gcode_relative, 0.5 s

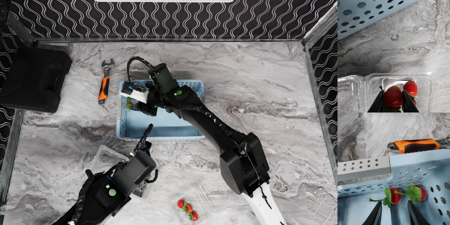R 465 136 34, 10 75 -65, 99 -14 -2, 38. L 219 114 51, 27 -12 -96, -41 -91 0, 25. Camera 179 29 772, 32 -2 -95, -1 -100 2

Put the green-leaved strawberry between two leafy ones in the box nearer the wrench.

T1 G91 G1 X1.2 Y6.4 Z-13.3
T2 G91 G1 X-0.5 Y0.1 Z-15.3 A0.0 B0.0 C0.0 S20.0
